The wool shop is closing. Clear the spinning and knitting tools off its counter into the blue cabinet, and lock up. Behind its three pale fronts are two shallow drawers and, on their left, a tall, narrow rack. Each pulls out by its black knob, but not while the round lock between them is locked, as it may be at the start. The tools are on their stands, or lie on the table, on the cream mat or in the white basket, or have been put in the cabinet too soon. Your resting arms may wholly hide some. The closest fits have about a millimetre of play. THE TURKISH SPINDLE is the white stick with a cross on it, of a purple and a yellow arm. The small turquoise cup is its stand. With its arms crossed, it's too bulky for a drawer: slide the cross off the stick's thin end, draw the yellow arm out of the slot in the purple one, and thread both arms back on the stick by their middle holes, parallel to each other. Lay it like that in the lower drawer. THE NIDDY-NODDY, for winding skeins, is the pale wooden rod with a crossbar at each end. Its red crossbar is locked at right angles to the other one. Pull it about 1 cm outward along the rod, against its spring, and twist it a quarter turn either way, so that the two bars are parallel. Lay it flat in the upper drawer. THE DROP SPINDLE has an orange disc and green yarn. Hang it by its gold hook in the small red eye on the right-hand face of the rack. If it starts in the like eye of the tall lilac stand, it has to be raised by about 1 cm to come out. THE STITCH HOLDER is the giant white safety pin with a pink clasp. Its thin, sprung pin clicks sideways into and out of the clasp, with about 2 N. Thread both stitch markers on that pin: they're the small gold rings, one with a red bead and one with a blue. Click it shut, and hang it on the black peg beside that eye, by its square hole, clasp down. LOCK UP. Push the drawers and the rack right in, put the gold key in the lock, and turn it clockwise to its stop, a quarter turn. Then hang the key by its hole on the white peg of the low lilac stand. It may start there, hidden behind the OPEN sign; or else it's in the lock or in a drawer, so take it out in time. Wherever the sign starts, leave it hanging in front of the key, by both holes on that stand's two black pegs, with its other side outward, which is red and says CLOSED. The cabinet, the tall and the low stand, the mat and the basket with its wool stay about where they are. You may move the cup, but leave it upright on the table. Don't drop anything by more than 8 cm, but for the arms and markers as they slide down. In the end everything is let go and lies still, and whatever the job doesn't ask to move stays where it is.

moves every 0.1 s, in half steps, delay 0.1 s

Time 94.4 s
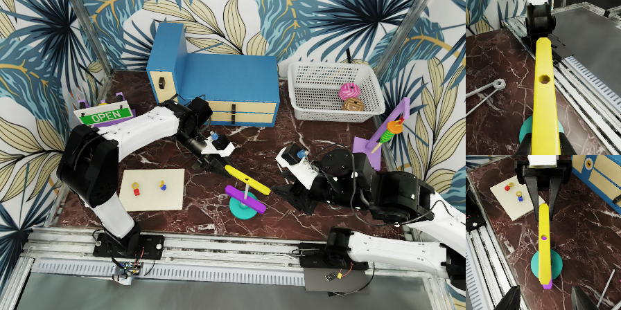C559 R537643316435563543554499584041 L512664337578540452449498414017

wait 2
L501500498
L503502499
L504502500
L504504500
L504504500
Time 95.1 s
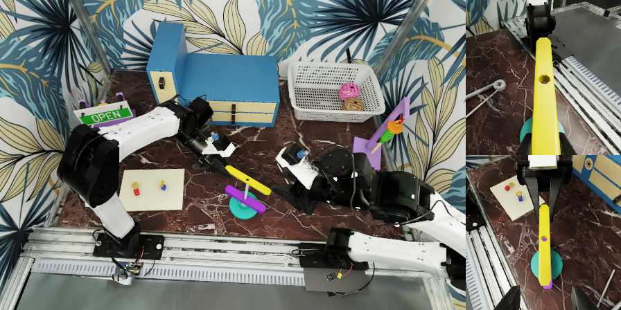C559 R537643316435563543554499584041 L512664337578540452448499414017

L502506501
L500510500
L500514500
L498516499
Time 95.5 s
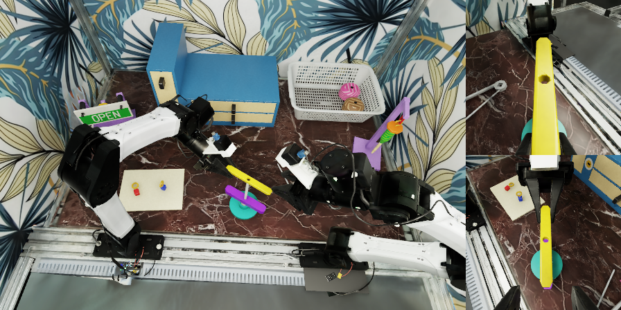C559 R537643316435563543554499584041 L513664337578540452448500414017

L498522499
L497528497
L495534496
L495536496
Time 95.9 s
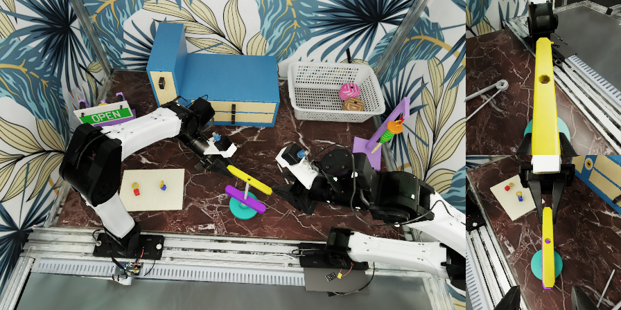C559 R537643316435563543554499584041 L513666338579540452448500414017

L495536496
L497538497
L495538496
L496536498
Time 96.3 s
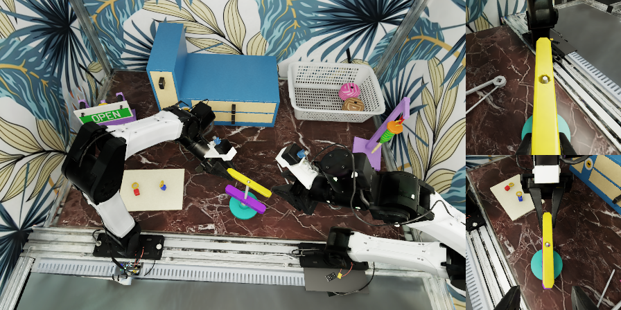C559 R537643316435563543554499584041 L514670338578540452448499414017

L495530496
L495528496
L493528495
L493530495
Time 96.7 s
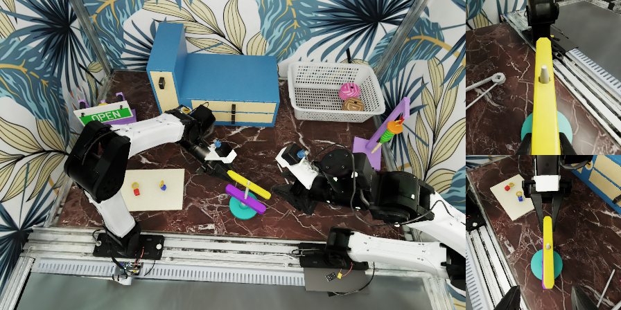C559 R537643316435563543554499584041 L514673338579540452448500414017

L493530495
L493528495
L493520495
L493516495
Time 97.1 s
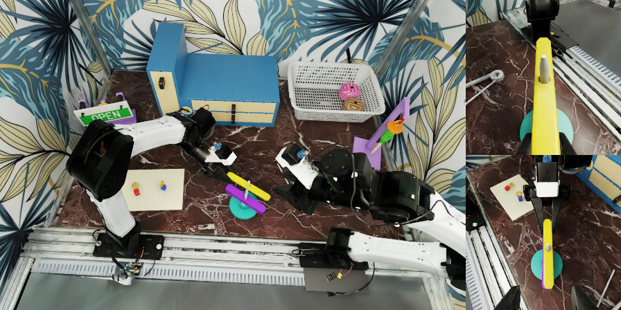C559 R537643316435563543554499584041 L514676338578539452448500414017

L494514493
L492514492496500505490
L492512492496500505490
L492512492496500505490
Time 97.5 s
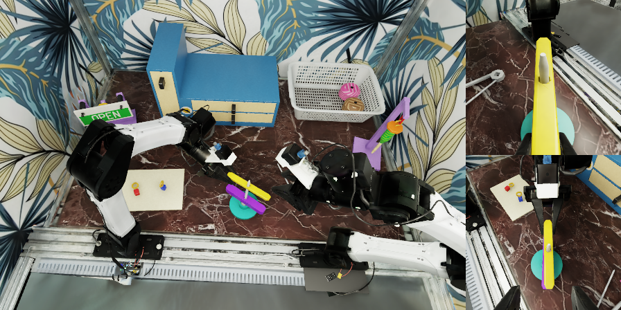C559 R537643316435563543554499584041 L514676338579539452448500414017

L492512492496500505490
L493508495
L495504496
L496502498
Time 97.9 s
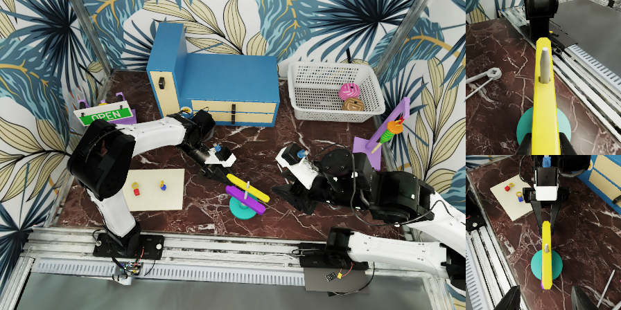C559 R537643316435563543554499584041 L513677337578540452448498415017

hold
hold
hold
hold
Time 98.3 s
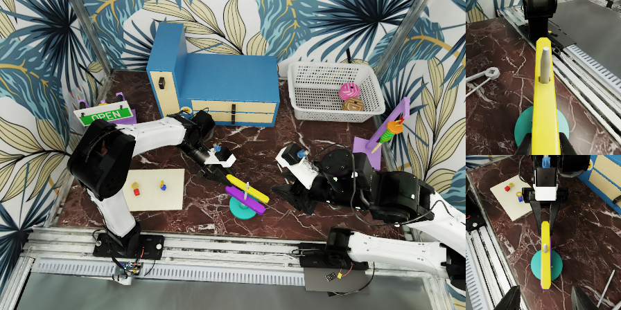C559 R537643316435563543554499584041 L513677337578540451448497415017

hold
L499502497498498504519
L496502494496498505519
L485498495492498508517
L477490498490498509500
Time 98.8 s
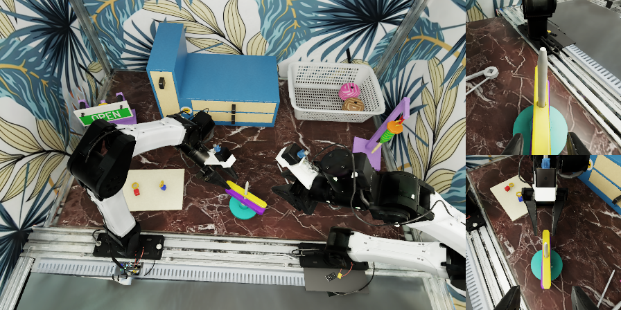C559 R537643316435563543554499584041 L512678336577540450448495415035

L472484509496500505500
L473480521
L478482525505500498500
L482484521505500498500
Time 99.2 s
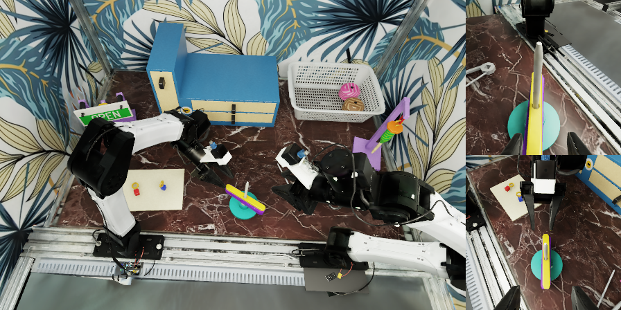C559 R537643316435563543554499584041 L509676338577540450449492415035

L485488515
L488488517505502498500
L490490518507502499500
L489490519508500497500
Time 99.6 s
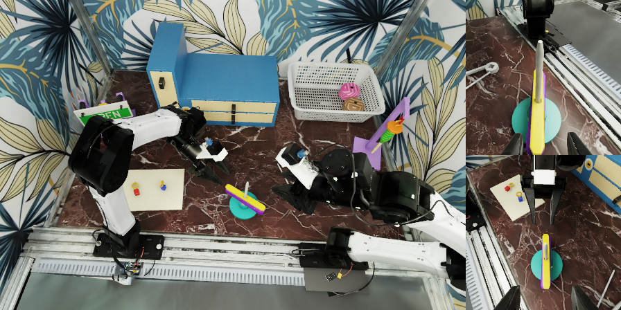C559 R537643316435563543554499584041 L507675340577539450448494415035

L487490519507500499500
L491492516
L495494511
L497496507
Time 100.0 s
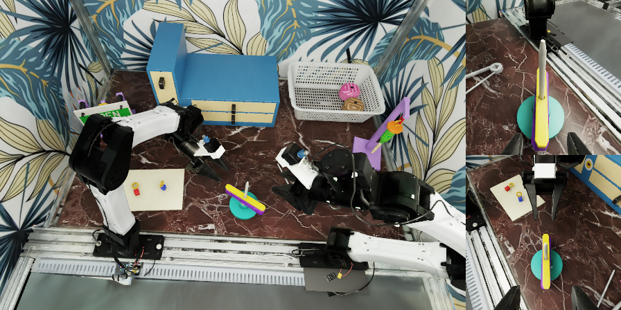C559 R537643316435563543554499584041 L506674341578539451448497415035

L498498505
L497498507
L497498507
L497498507
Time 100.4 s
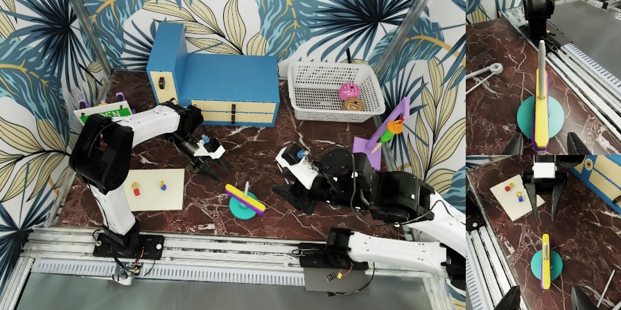C559 R537643316435563543554499584041 L506674341578539451448497415035

L498500505
hold
hold
hold
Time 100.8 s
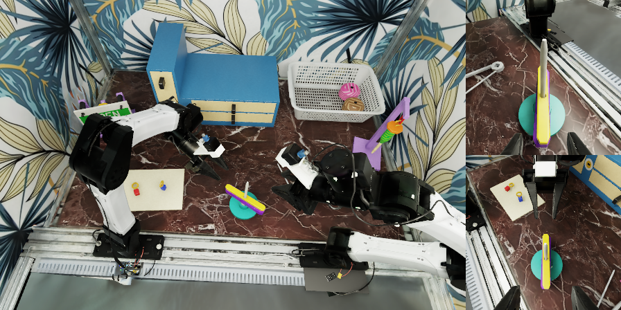C559 R537643316435563543554499584041 L505674342577540451448497415035

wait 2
L509500510510496493500
L515502520518492488500
L518500514520484485500
L517494505517478486500
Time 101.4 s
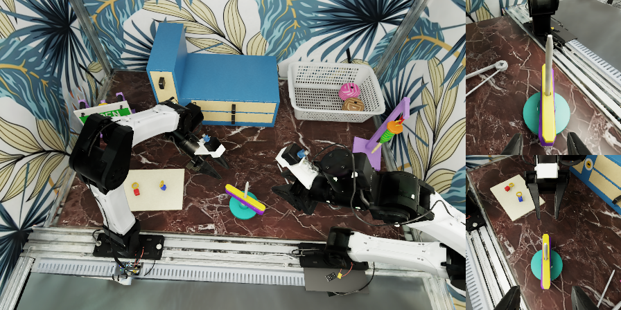C559 R537643316435563543554499584041 L506675343579541455450501413035

L518484499514472484500
L522478501511468485500
L523480502508466486500
L524480504508464486500
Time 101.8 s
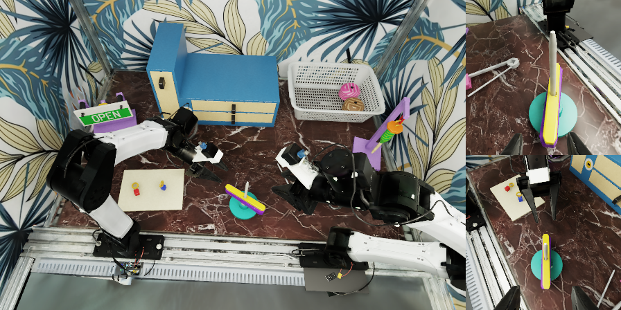C559 R537643316435563543554499584041 L506675341586540468464505407035

L522484501505460489500
L519488497500456491500
L519488497499450488500
L521484503501446487500
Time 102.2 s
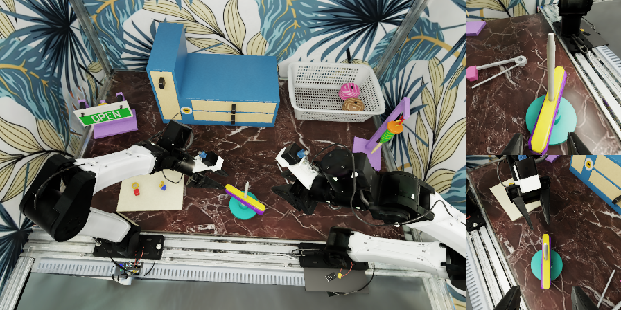C559 R537643316435563543554499584041 L506678337590540484481503402035

L523482503503442484500
L524476506504440482500
L520474509507436479500
L518468514510432478500
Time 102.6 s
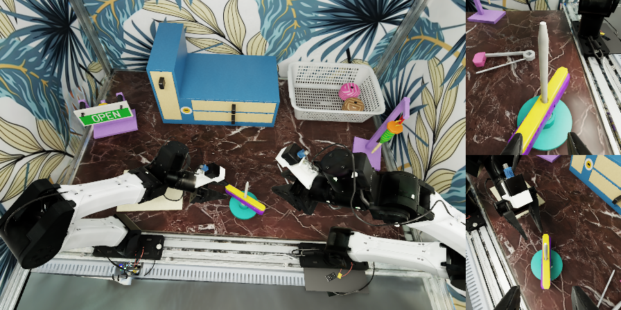C559 R537643316435563543554499584041 L507681332592540503503501400035

L514464522511430474500
L510460531512426473500
L505460533512428473500
L502458529510430472500
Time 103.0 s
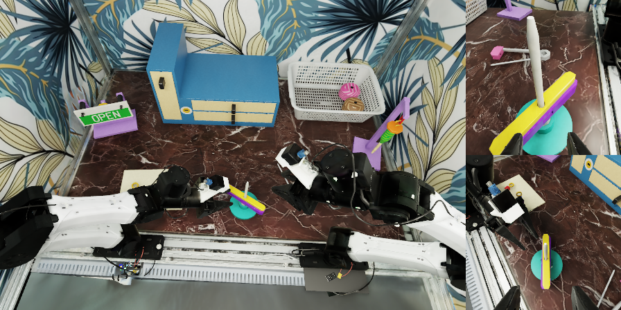C559 R537643316435563543554499584041 L508683329588539527527504404035

L499456526511430470500
L497458523509432469500
L494466519508430471500
L489466519507428468500
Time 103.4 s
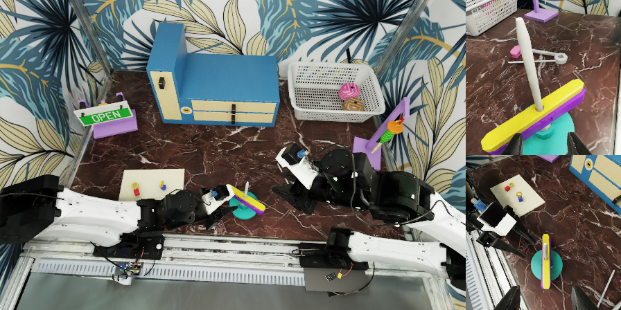C559 R537643316435563543554499584041 L509683326580535548548509413035

L486466516509426469500
L486458516510424467500
L496446514508434462500
L497446512504446462500
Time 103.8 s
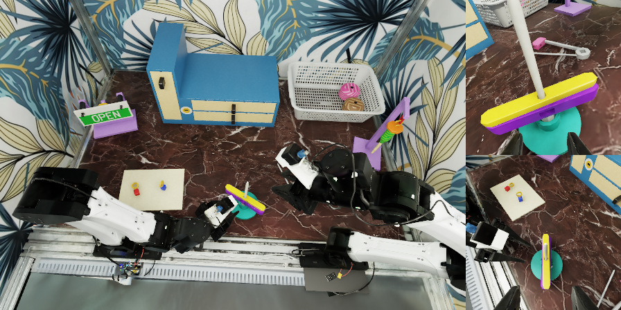C559 R537643316435563543554499584041 L509685323565531569568515429035

L494456508500458465500
L496464505498466469500
L496474500498476475500
L499478497497480477500
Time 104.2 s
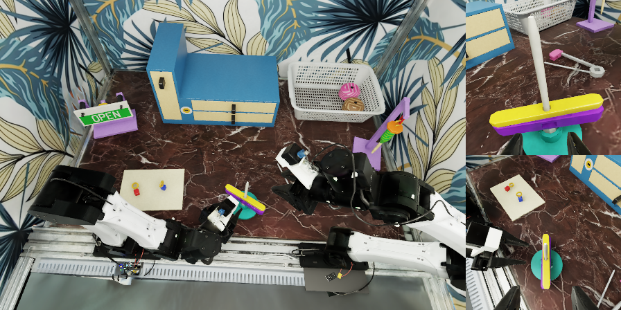C559 R537643316435563543554499584041 L509683323557525578579509439035

L502478496497482477500
L505478493497482477500
L502478496498486479500
L497480501497488481500
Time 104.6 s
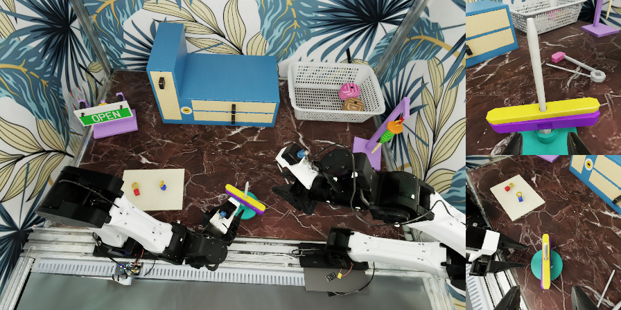C559 R537643316435563543554499584041 L510682322554524581582506443035

L494480504498490484500
L495482502498492484500
L497480501500492485500
L497480501500494485500
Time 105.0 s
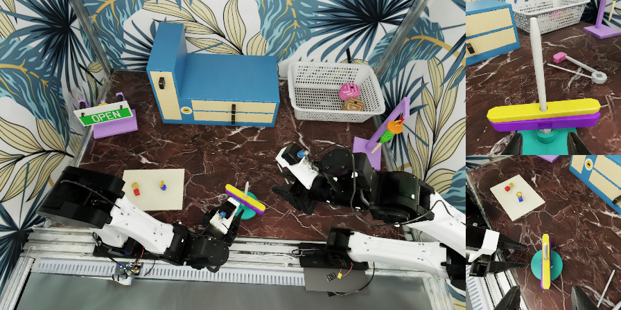C559 R537643316435563543554499584041 L509682322553523582583505445035

L500480500499494487500
L500484500499496488500
L500488500499498493500
L502492501
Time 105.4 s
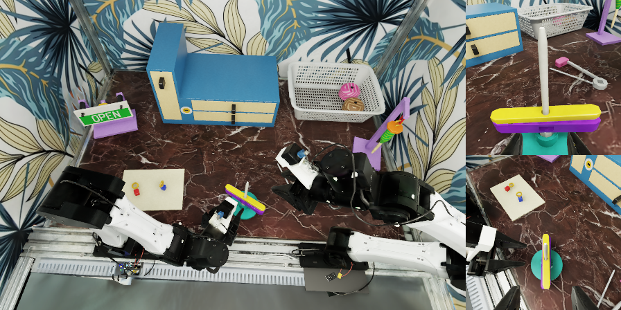C559 R537643316435563543554499584041 L509681322552521583585501447035

L503494499
L501496498
hold
hold
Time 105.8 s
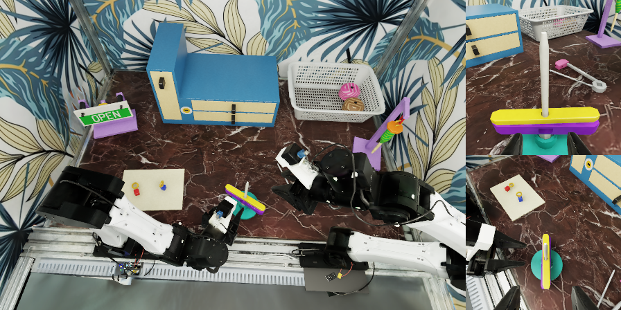C559 R537643316435563543554499584041 L509680322552520583585499447035

hold
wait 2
L509500504499502497500
L519498511497504492500
L529504524498504495500
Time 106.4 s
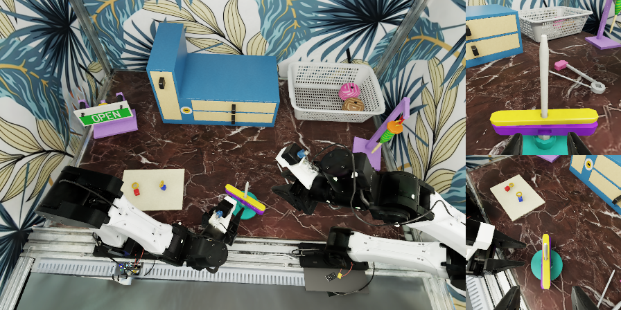C559 R537643316435563543554499584041 L510679322553519583585497447035

L531512533
L526516525
L526512520501506503500
L525510518
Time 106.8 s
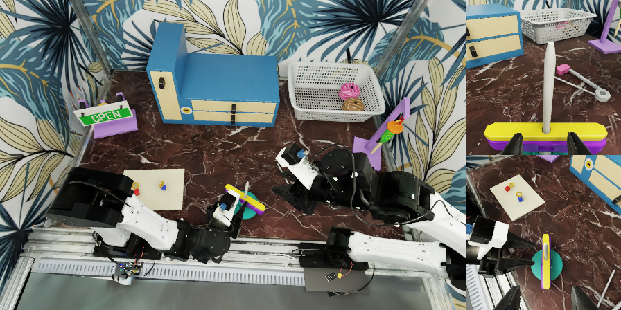C559 R537643316435563543554499584041 L512680327552519583585496448035

L523512521500504504500
L520512520500504504500
L517510512500504504500
L515512511500504504500
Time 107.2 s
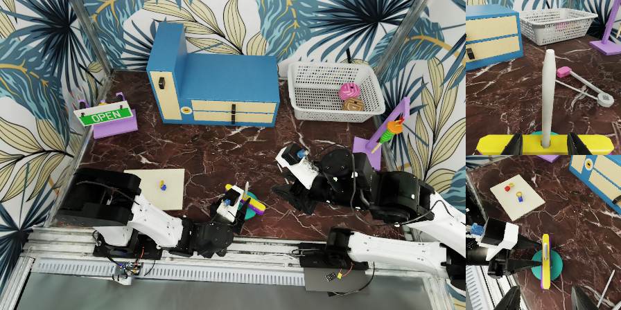C559 R537643316435563543554499584041 L514681330551519584586497449035

L512514512501504507500
L513516515502504505500
L512514512500504504500
L514514508500504504500
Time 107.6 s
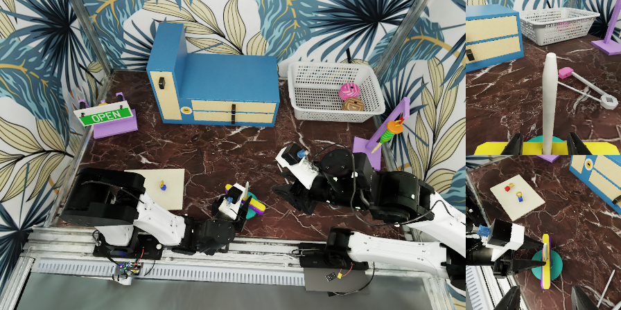C559 R537643316435563543554499584041 L515682332550520584586499449035

L513508506
L509510504
L505512502500506504500
L505512502500506504500
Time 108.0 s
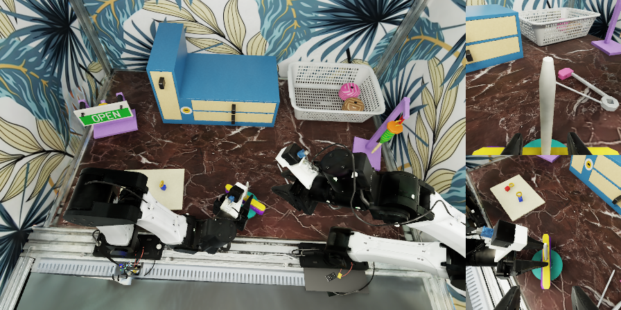C559 R537643316435563543554499584041 L516681332550519584586498449035

L504512502
L504514502
L502514501
L500510500
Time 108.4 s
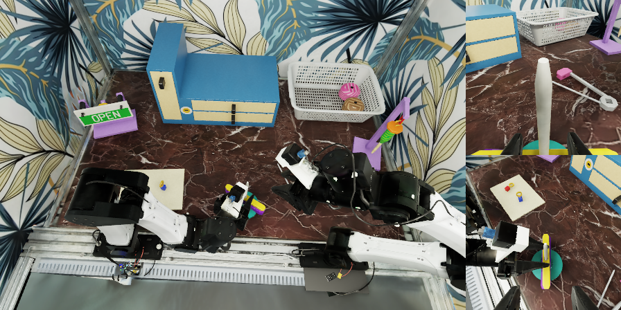C559 R537643316435563543554499584041 L517682333552520583585499448035

L498506499
L496504500
L496504500
L496504500
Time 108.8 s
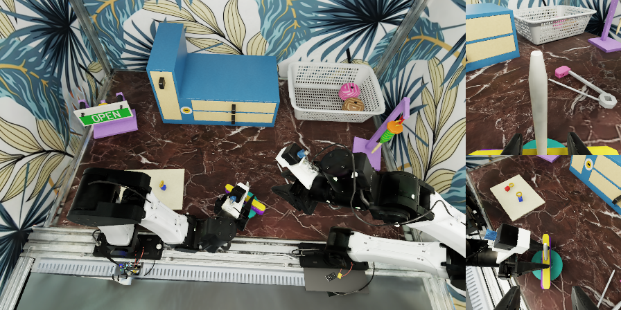C559 R537643316435563543554499584041 L517683333552520583585500447035

hold
hold
L500500500500498500465
L500500500500498500465
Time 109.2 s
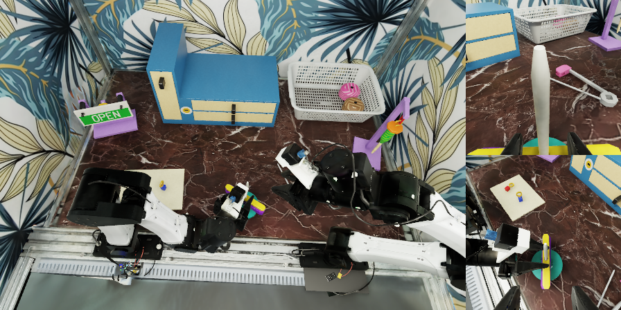C559 R537643316435563543554499584041 L517683333552520583585500447016

L500500500500498500484
L500500500498498499494
L500500500498498499494
L500500500498498499494
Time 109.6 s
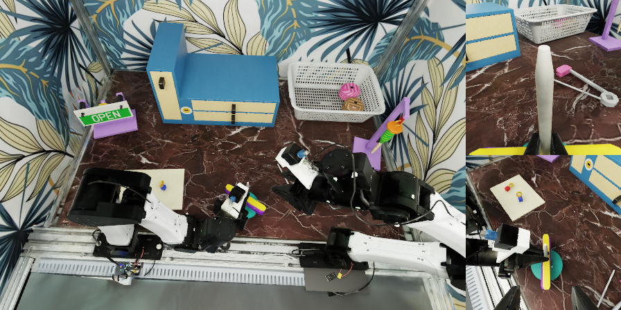C559 R537643316435563543554499584041 L516683333552520583585500447007

hold
hold
hold
hold
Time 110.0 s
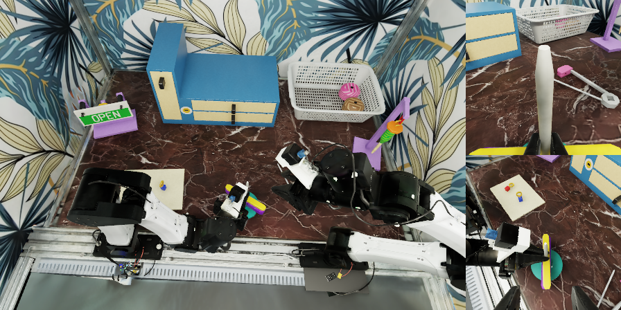C559 R537643316435563543554499584041 L516683333551520583585499448007

hold
hold
hold
R489496519504506506500 L498498499501502503494
R479494539508512512500 L496498498501502507494
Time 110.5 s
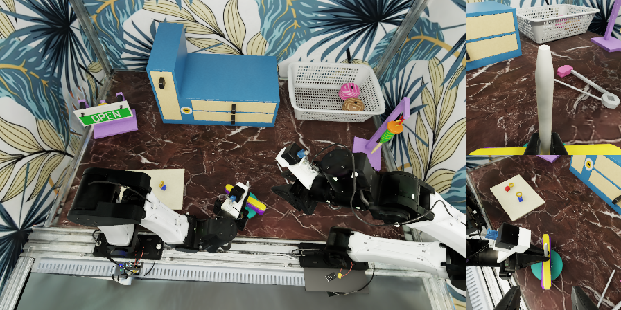C559 R536643316435562543554499584041 L516683333551521584585499448007

R473506562509520510500 L496492500501502507494
R471524581508526508500 L496484500501502507494
R471528581507526505500 L495480502501500507494
R473532582507526505500 L495470502
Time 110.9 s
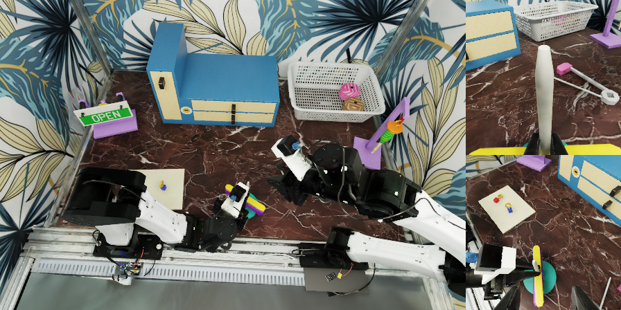C559 R532647326439560551564499577041 L516682333552523582584502446007

R473528582508528506500 L495462502
R477530588508532506500 L494456504504498502494
R484520567508524506500 L496464505
R485520568506526507500 L488464508505492504494
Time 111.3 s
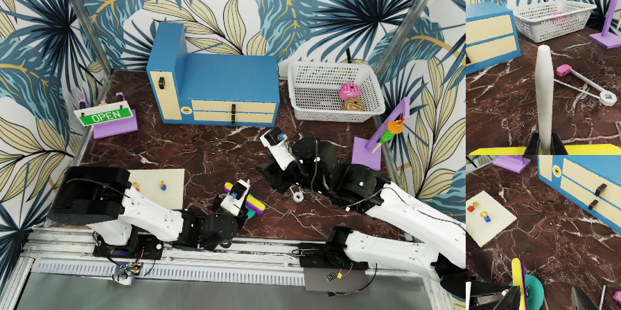C559 R528654337446560559572497569041 L516678332552525582584503446007

R486526572506528507500 L483458510505490504494
R483530582506534507500 L476450514507486505494
R489528565504526506500 L476458514505488502494
R492528564504528506500 L466460518505484502494
